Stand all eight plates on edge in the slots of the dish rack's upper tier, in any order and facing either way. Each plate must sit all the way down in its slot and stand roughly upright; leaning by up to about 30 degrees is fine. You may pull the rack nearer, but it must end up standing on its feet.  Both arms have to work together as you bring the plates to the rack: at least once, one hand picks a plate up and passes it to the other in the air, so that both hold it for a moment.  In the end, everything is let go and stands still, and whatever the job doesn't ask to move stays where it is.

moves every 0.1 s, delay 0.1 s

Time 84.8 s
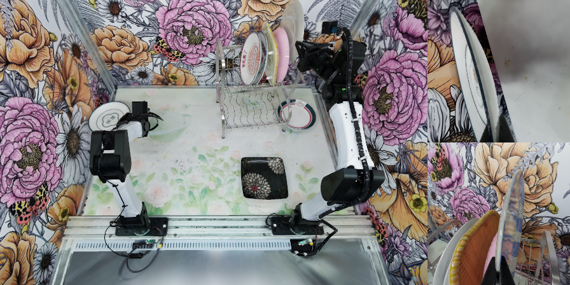C560 R568620416454503589589508545005 L393718400427555540548583473006

L500502501
L500502501
L500502501
L500502501
L500502500
L500503500
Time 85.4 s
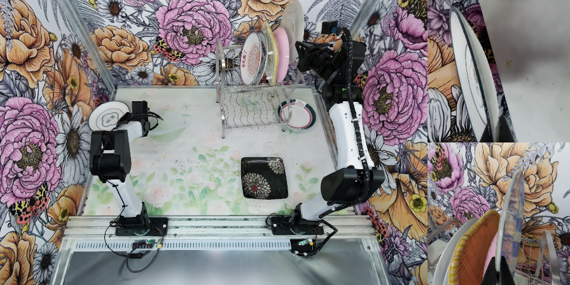C560 R568620416454504589589508545005 L393718400427555540548584473006

L500503500
L500503500
L500503499
L500503499
L500503499
L500503499
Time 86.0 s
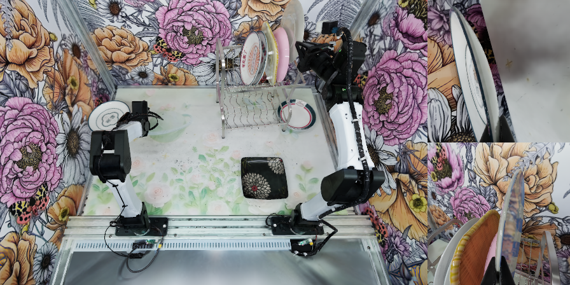C560 R568620416454503589589508545005 L393718400427555540548584474006

L500503499
R500511500499499500496 L500503499
R499520500 L500503499
R498527500 L500503500
R498525501501498499496 L500503500
R498518501504499499496 L501503500
R498510501507499499496 L501503500
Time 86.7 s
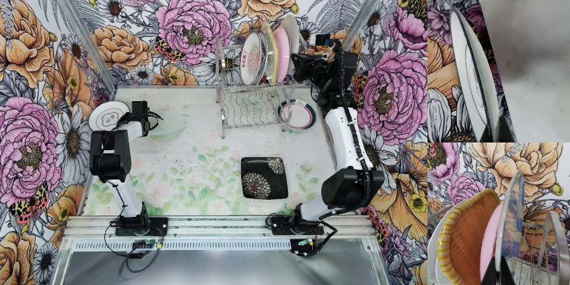C560 R568635416454511588589512545005 L393718400427555540548584474006

R497504499509499498496 L500502500
R496501499509499496496 L500503499
R495499499509499495496 L500502500
R495499500509499494496 L501502500
R497497500508499495496 L500502500
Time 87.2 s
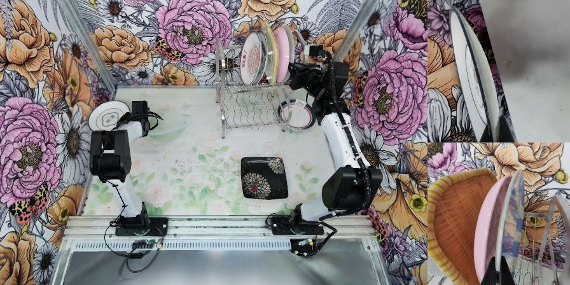C560 R567641416454511588589509545005 L393718400427555540548584474006

R498497500507499495496 L500502500
R499498500507499496496
R499500500506499496496
R499499501505499497496
R499501501503500497496
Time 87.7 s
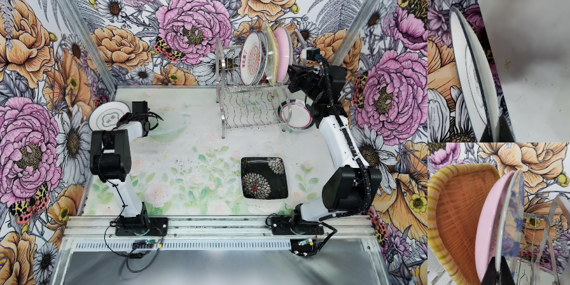C560 R567643415454509588589503546005 L393718400427555540548584473006

R498504501503500496496
R498506501503500496496
R498506501502499497496
R498505501
R498504502
